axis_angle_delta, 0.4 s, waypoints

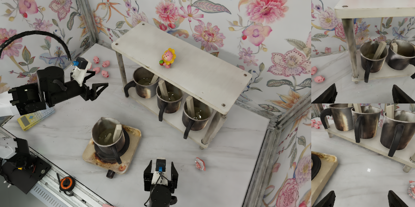R 245 -210 147, 85 41 -34, 44 -90 0, 71. L 370 143 281, 91 -23 -34, -25 -97 0, 79. Camera 51 -301 880, 47 28 -84, 51 -86 0

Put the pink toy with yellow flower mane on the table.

right position: -3.1 4.6 0.1; rotation: 0.02 0.06 1.00 12.2; gripper: 7.0
left position: 1.1 -7.5 4.4; rotation: -0.17 -0.38 -0.91 5.5; gripper: 7.9
